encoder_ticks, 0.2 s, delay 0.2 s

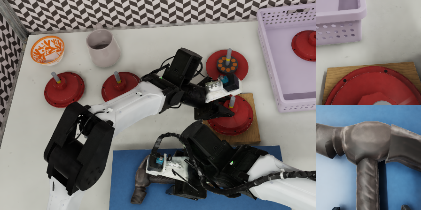R joints 52 93 55 -18 -23 -30, 192 44 89, 1 64 -77, 100 -3 -1, 54. L joints -34 130 95 -15 43 39, 393 -99 80, 0 -83 -56, -100 -1 1, 38. Camera -3 -6 847, 46 11 -88, 6 -99 -10
2637,3106,2674,1844,1792,1712,54,1656,3527,3132,1876,2536,2490,38

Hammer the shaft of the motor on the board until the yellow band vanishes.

2639,3106,2676,1842,1792,1712,0,1655,3525,3128,1880,2534,2483,51
